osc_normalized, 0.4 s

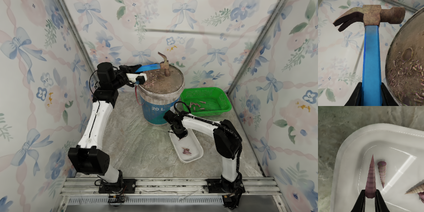R 304 -68 61, 19 -16 -97, -84 -54 -8, 14. L 448 171 480, 72 -69 -2, -20 -19 -96, 25. Camera -119 78 884, 63 -1 -78, 0 -100 1

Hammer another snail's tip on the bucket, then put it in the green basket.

[-0.057, -0.002, 0.230, 0.023, -0.018, 0.445, 1.00, 0.000, 0.000, 0.000, 0.000, 0.000, 0.000, 1.00]
